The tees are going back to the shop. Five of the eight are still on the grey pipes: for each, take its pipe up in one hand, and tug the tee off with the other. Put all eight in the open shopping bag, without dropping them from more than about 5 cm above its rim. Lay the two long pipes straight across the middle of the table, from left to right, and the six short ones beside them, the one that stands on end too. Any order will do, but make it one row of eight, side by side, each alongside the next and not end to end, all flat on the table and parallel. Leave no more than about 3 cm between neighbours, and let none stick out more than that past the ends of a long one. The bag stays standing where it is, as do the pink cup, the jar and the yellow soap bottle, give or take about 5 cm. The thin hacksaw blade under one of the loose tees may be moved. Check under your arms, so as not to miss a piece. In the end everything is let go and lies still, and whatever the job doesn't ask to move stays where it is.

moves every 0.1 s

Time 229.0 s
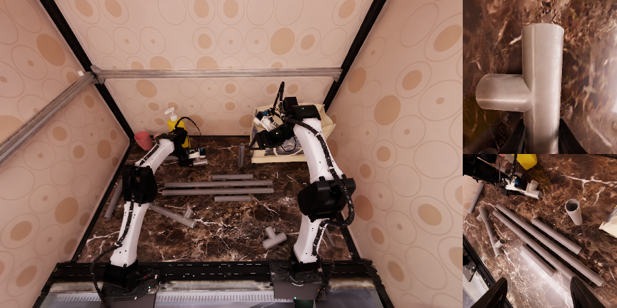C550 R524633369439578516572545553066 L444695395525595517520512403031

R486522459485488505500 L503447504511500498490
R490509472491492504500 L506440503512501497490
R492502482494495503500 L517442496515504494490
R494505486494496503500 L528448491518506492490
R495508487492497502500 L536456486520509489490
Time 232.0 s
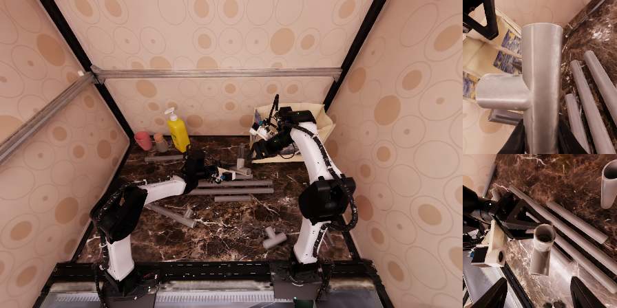C550 R521636360435576502565554553066 L505660363590527533501576435031

L513487491505504493490
L512487492505504493490
L512487492505503494490
L509487493504502495490
L507487494504501495490
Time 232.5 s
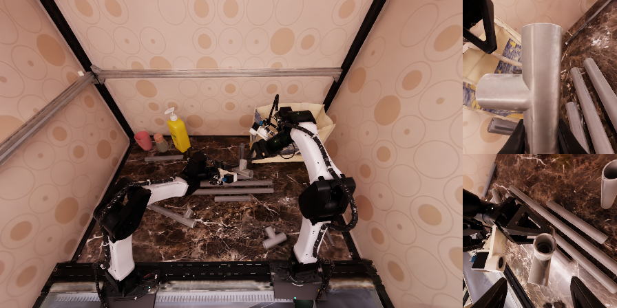C550 R521636360435576502565554553066 L507659361592523531502578437031

L505488496503501496490
L504489497503501496490
L505489497503501497490
L505490497503500497490
L504491497502500497490
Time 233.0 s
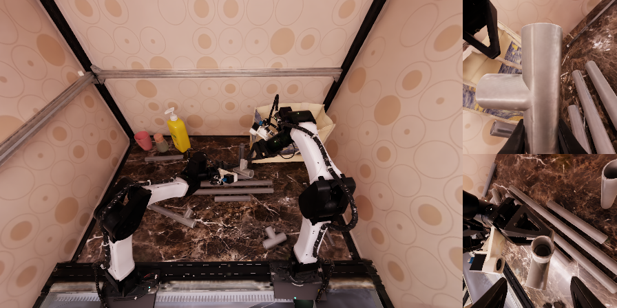C550 R521636360435576502565554553066 L508658361593521531502579438031

L502493498
L500495500
L499496501
L499497501
L499498501
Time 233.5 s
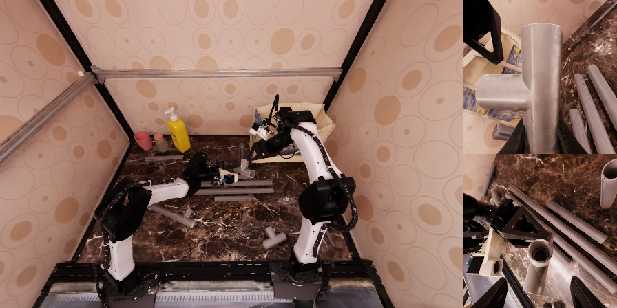C550 R521636360435576502565554553066 L509657360593519530504579439031

L499498501
L499498501
L499498501
L499498500
L499498500
L499498500
L500497500
L500497500
R497507501 L500497500
R493515502500502500500 L500497500
R486521503500503501500 L500497500
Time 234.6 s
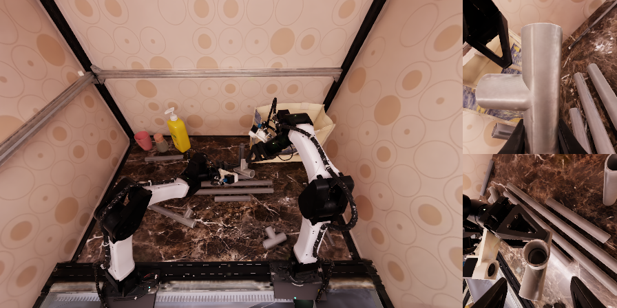C550 R520642360435576499565556551066 L509657360593519531504579439031

R482518504502503501500 L500497500
R483507505506502502500 L500497500
R485498506508501502500 L500498500
R490492506508500502500
R492491505507500501500
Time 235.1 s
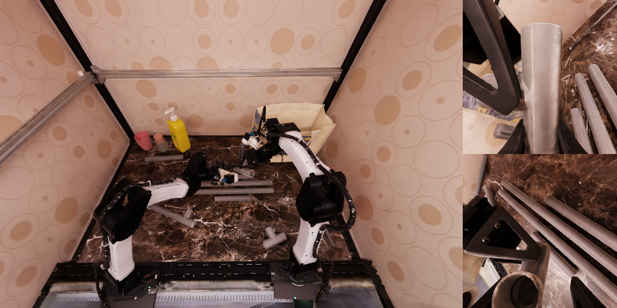C550 R513650360435576498565557550066 L509657360593519531504579439031

R494491503506500501500
R496492501505500501500
R498491500504500501460
R500490500504501501460
R500489500504501500460
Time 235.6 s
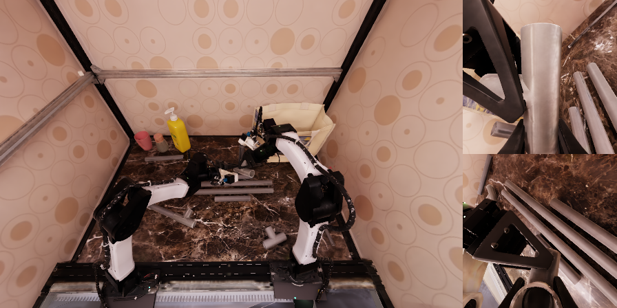C550 R510651360434575498563557552032 L509658361593520532504578438031

R505491503504502499469 L501497499
R505491503504502499470 L501497499
R505491503504502499470 L501496499
R505492503504502499490 L501497499501501499533
R504493503503501500490 L501499499501501500533
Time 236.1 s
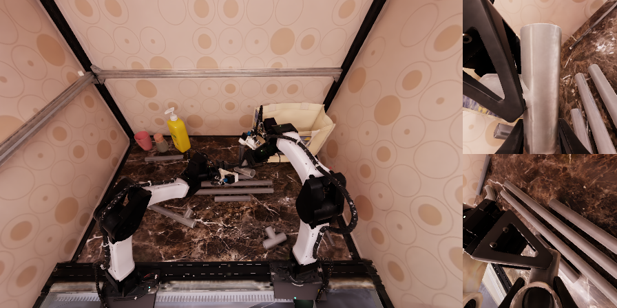C550 R511649360435576500565555553032 L509656360593519531504579439048

R503495503 L500501498500501500528
R498498500 L500501500
R495499498
R495499497
R496499498
R496499498 L490499498
R496499498 L483498495
R497499498 L482498494
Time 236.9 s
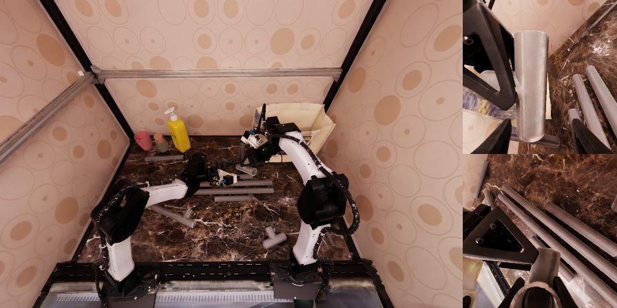C550 R513648361435576503566554553032 L507656358593519530504579439063

R497500498 L480497496
R498501499 L483499497
R499502499 L484502496
R500502500 L486502496
R500502501 L488502497
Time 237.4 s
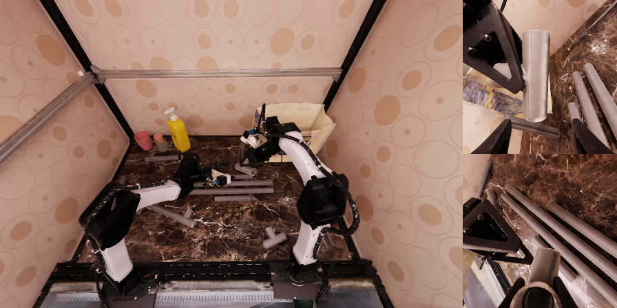C550 R512648360434575502564555553032 L502654357593518531504580440063

R500502501 L488502497
R500502501 L488503497
R500503501 L488503497
R500503501 L491503498
R500503500 L494504499
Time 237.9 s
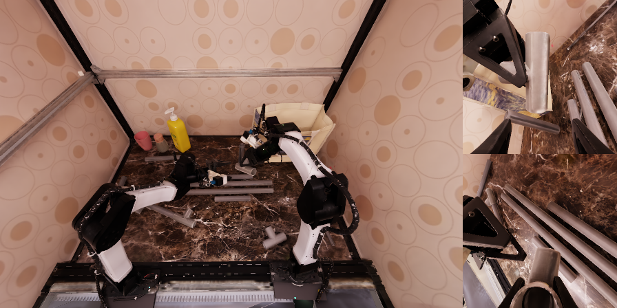C550 R512648360434575502564555553032 L499653356594518530504580440063

L496505499
L496506500
L496506500
L496505500
L497505500
L498503500
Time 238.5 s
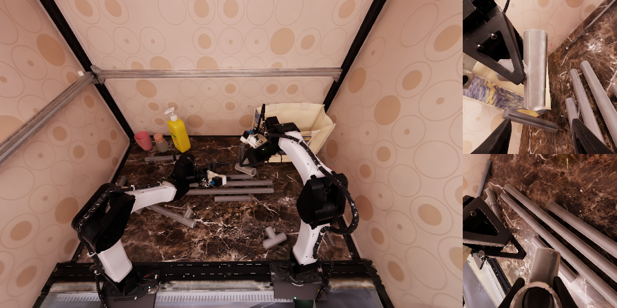C550 R512648361434575501564555553032 L498654356593519530504579439063

hold
hold
hold
hold
hold
hold
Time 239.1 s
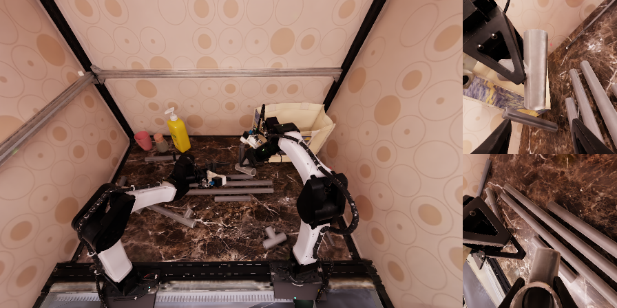C550 R512649360434575501564555553032 L498654356593519530504579439063

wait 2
R512497498501500495490 L490502505499497503500
R523495495501499490490 L480505509499495505500
R536491493503499484490 L469508514498491508500
R545486493505498481490 L463512516496489510500
R551485492506499479490 L461516516495488512495
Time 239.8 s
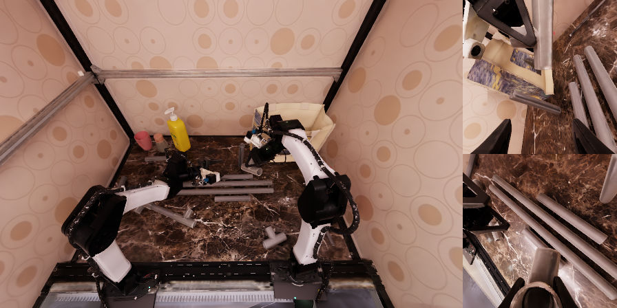C550 R518648360442581502569548554032 L490654360590522537505580440063

R552483490506499478490 L460519516494488513495
R551479490508499480490 L459522516493488514495
R550474492510500481490 L459523515493488514500
R549469495512502485490 L459521515492488514500
R546466499513504487490 L460518516493488513500
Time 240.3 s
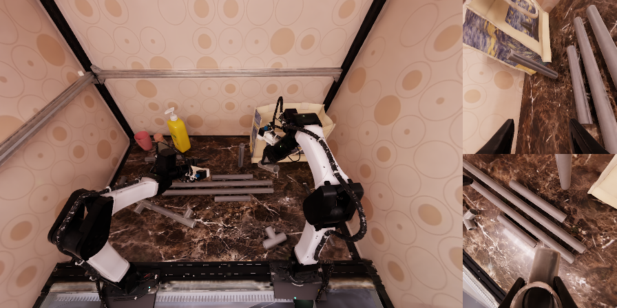C550 R536641360461591511578527557032 L472660366579538549503577436057

R541463504515507493490 L460515517493488513495
R536460507516509497490 L460512518494489513495
R530458511517511502490 L460510518494489513495
R525455516519513506490 L459511517493489512500
R518454520518514511490 L459512517492489512500
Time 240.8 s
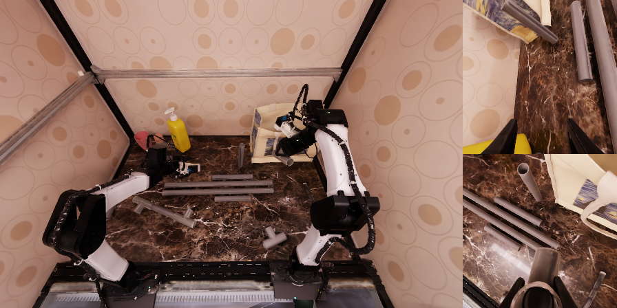C550 R549630363463588531585518549031 L455663373565551557503573432051

R513453522518516515490 L459514516491490512500
R509453523517516517490 L459516516490490512500
R507453523516517519490 L459522515489490512500
R507453523516517519490 L459528515487490512500
R507452524515518520490 L459530514486491512500
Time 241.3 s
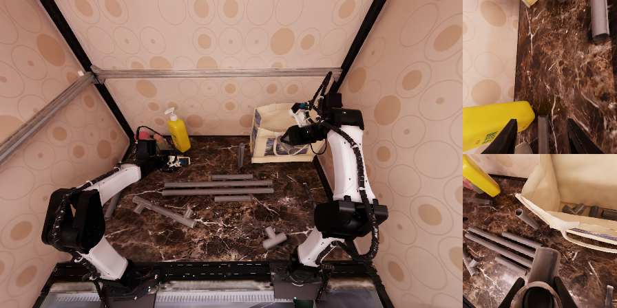C550 R553619372456574551589530533031 L439664380550561561504569428051

R508452525514519520490 L459528514485491512500
R508454526513520520490 L458526513485492511500
R510456528512521519490 L459527512485492511500
R512457530512522519490 L459529510484492510500
R515461534511523517490 L459530509484493510500
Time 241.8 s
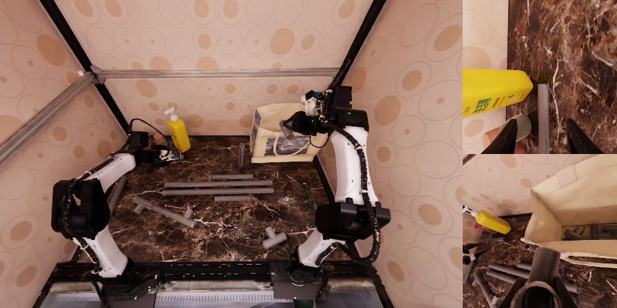C550 R554608381455558568586549515031 L423668388536572559505562421051

R518463537510525515490 L459529508483493509500
R521471543508526508490 L459528508483494509500
R522479549507527503490 L459528507482494508500
R522492552506526495490 L460529506482495508500
R522504550504525489490 L460530504481495507500
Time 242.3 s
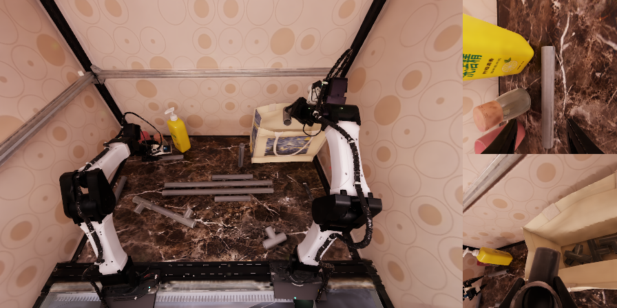C550 R558604396471553580584554495031 L406671396524581553507553416051

R523509545504524482490 L461531503480495507500
R523510542505522478490 L461531502480496506500
R522510537505519474490 L462531500479496506500
R522507534506517473490 L464532496479497505500
R521499527507513478490 L476530490481498503500
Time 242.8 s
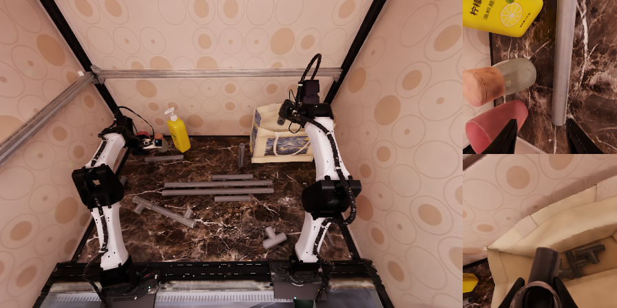C550 R559615408497559581592533479031 L389674404514588545509544411051

R520497523508512478490 L489529483483499501500
R519496522508511479490 L500526479485500500500
R516499522507510479490 L504522483488501500500
R513502518505508484490 L504519488491501500500
R513505517504507486490 L503518491492501500500
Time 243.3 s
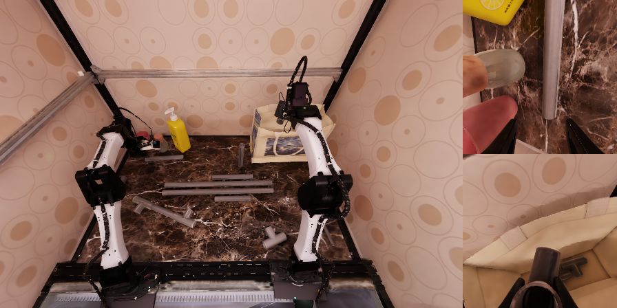C550 R560616413512555583595517475031 L387677401514591538510537408051

R513503514504507487490 L503518492493500500500
R512501514504507487490 L503516494494500500500
R510501514504506488490 L502513495495500500500
R509502514504506488490 L501508496497500500500
R510503514504506489490 L500503499
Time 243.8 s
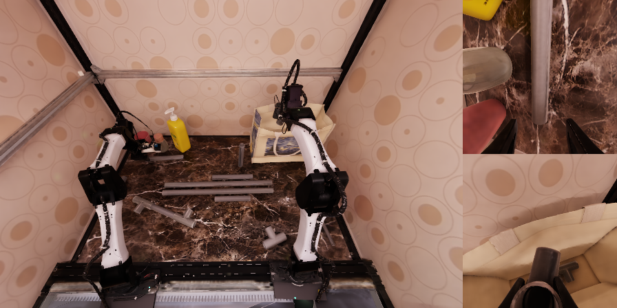C550 R561619416521552583596506472031 L387681399513594533510531406051

R510502512504506490490 L500498500
R509500511504505492490 L501497501
R509497508504504494490 L501497501
R509496507504504496490 L501497500
R508496507503504496490 L501497500
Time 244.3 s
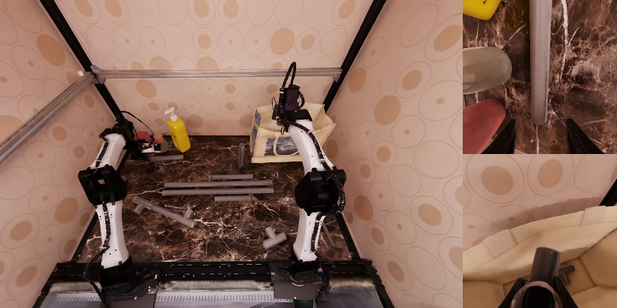C550 R562621417525551583596500471031 L387682399513594532510531406051

R508495506503504497490 L501498500
R507496505503504497490 L501498500
R504494504503502498490 L500497501
R503491502503501499490 L500496501
R501493501 L500496501
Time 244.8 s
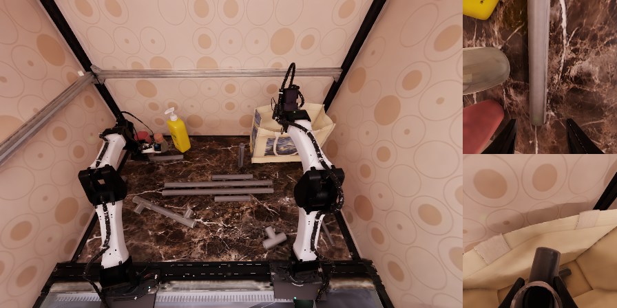C550 R564621419529548583595497468031 L387682399514594532510531405051

R500495500 L500496501
R500497500 L500496501
L500496501
L500496501
L500496501
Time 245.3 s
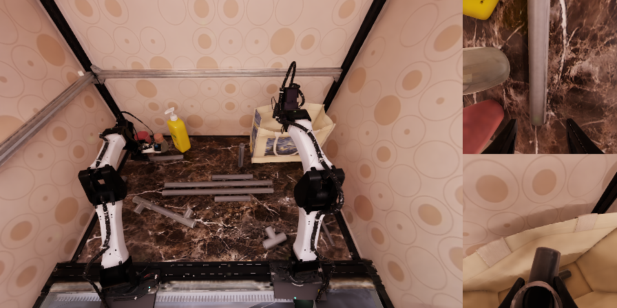C550 R564620419529547583595498468031 L387682399514594532510531405051

L500497501
L500496501
R500502500499500501536 L502504504501501500487
R500501500499500501536 L503511507501501500487
R499502499499500500530 L503519510500501500493
R499506499 L503526511
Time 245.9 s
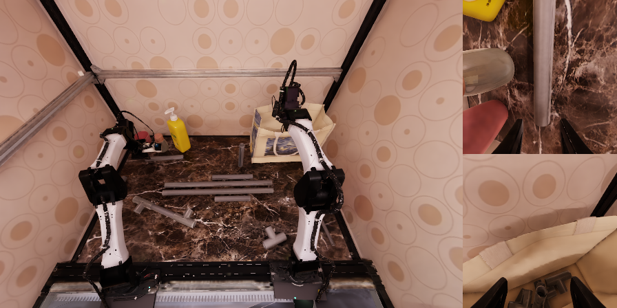C550 R564618419529546584595498468066 L387681401513593534509533406038

R499507499 L502531510
R500507499 L501533506497501499500
R500507499 L500534504496500499500
R500506499 L500531504497500499500
R500505500 L500530505
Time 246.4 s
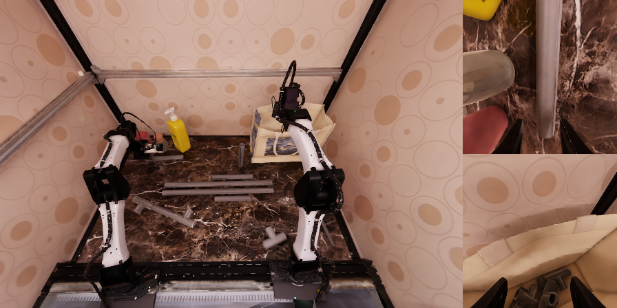C550 R564619419529547583595498468066 L387686403513593535509534406038

R500504500 L500530505
L500529503497500499500
L501529503497500499500
L501528503
L501528503497500499500
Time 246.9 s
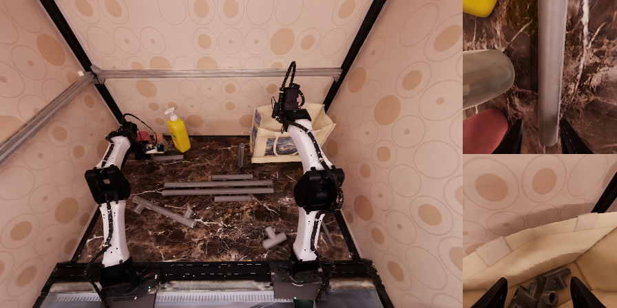C550 R564620419529548583595498468066 L387688404513593535509534407038

L501527501496500499500
L501525500496500499500
L501522500497500499500
L501520499497500499500
L502521499497500499500
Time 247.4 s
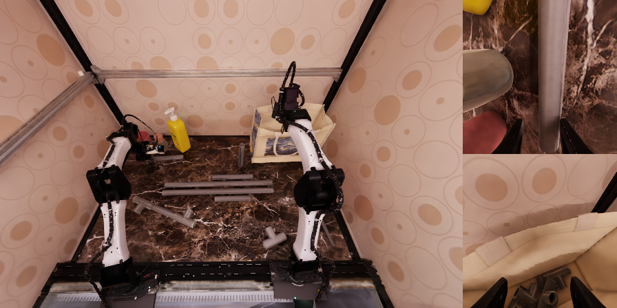C550 R564620419529548583595498468066 L387690405513593535509534406038

L502520498496500499500
L502516498497500499500
L501508499
hold
L500496500
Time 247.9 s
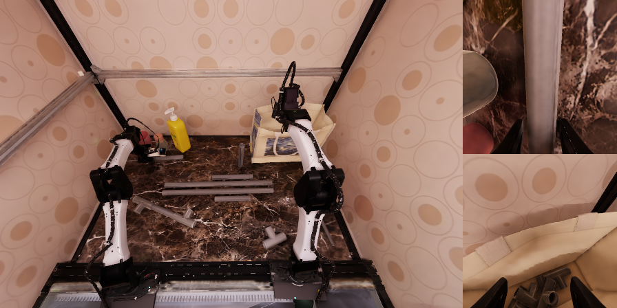C550 R564620419529548583595498468066 L387696404514594532509531405038

L500496500
L500496500
L500497500
L500497500
L500497500
L500497500
L500497500
L500497500
L500497500500500500483
L500497500500500500483
L500497500500500500491
L500497501
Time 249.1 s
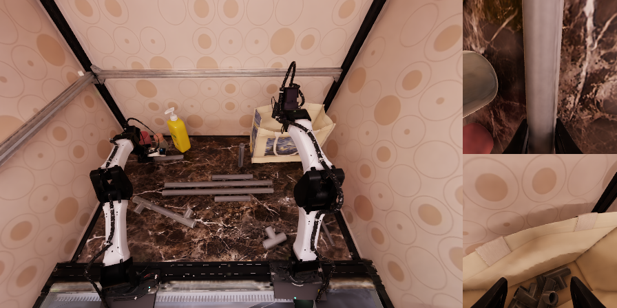C550 R564620419529548583595498468066 L387696404514594532509531405026

L500497502
L500497502
L500498502501500500474
hold
L500502499
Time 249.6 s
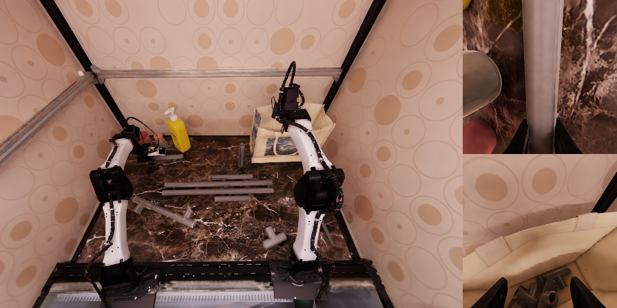C550 R564620419529548583595498468066 L387695404514594532509531405026

L500502499
L500502499
L500498500501500500490
L500492501
L500483503504500501490
L499472505506500501490
L499461507508500501490
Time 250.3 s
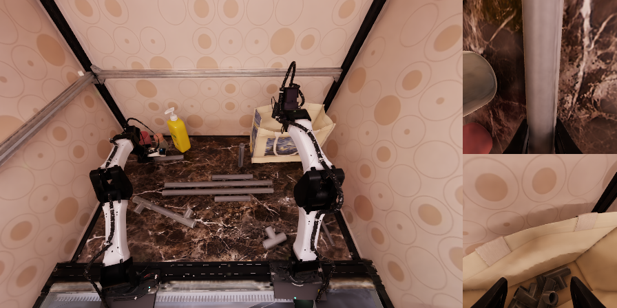C550 R564620419529548583595498468066 L387695404514594532509531405026

L499450508510500502490
L507452501509500501490
L516457493506501501490
L527465484503501500490
L533472483502501500490
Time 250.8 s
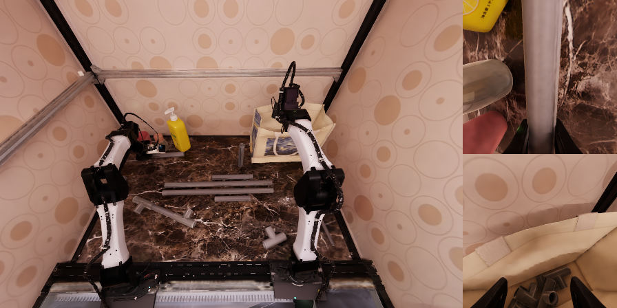C550 R564620419529548583595498468066 L391685401514593535508534406026

L535478481501500500490
L532480481501500501490
L529479481501499501490
L527479481
L528480480501498502490
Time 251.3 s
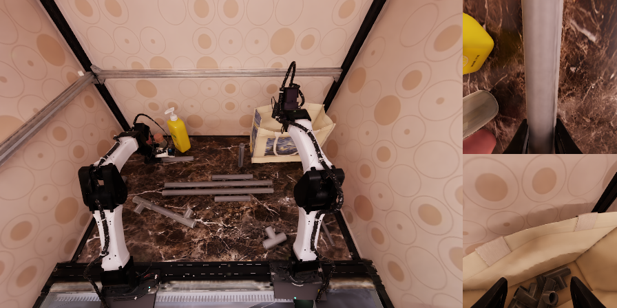C550 R564620419529548583595498468066 L407682391517594530506529405026

L529481479501498502490
L529482480501498502490
L529485478500498501490
L528486478500498501490
L528487478500498501490
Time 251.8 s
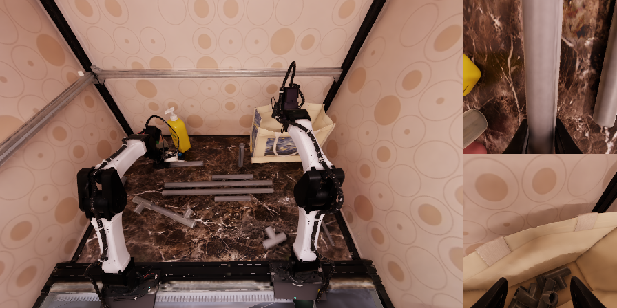C550 R564620419529548583595498468066 L422679380518595525505525403026

L528487478500498501490
L529487477500498501490
L529488477500498501490
L529489477500498501490
L529490477499498501490
